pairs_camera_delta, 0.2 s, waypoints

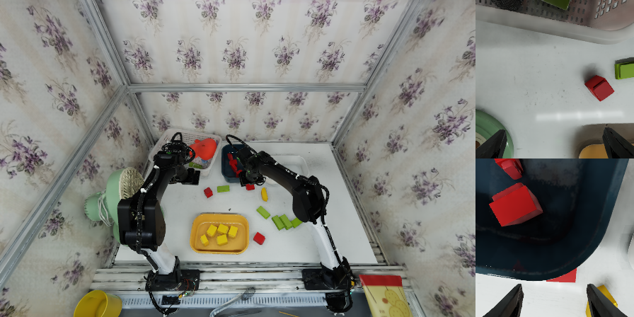R 60 120 984, -6 44 90, 97 -18 16, 60. L -236 105 886, 0 43 91, 100 4 -2, 89. Camera 889, 1 -64 -77

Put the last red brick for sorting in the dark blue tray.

R: position x=+6 y=-5 z=-15 rotation rx=+0.6 ry=+0.7 rz=+2.2 grip=+1 | L: position x=+0 y=+0 z=+0 rotation rx=-0.1 ry=+0.0 rz=+0.1
